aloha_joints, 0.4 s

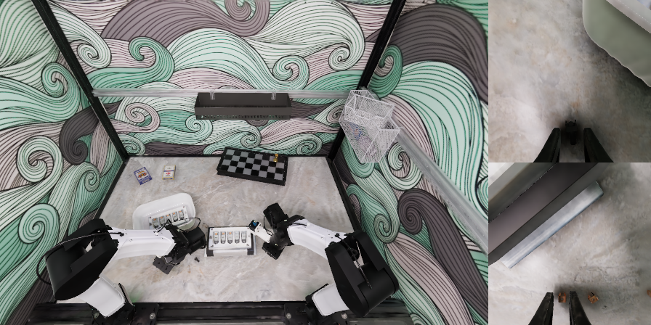R joints 26 84 38 -32 -7 -27, 217 -173 20, 12 19 -97, 81 -59 -1, 16. L joints -47 93 40 -49 -29 -114, 184 224 17, 24 47 -85, 89 -46 0, 23. Camera -123 -65 854, 69 -1 -72, 0 -100 1
[-0.823, 1.632, 0.702, -0.863, -0.514, -1.993, 0.25, 0.462, 1.474, 0.660, -0.567, -0.118, -0.463, 0.18]

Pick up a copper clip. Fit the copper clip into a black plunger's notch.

[-0.824, 1.635, 0.698, -0.853, -0.512, -1.992, 0.25, 0.462, 1.480, 0.659, -0.563, -0.118, -0.463, 0.17]
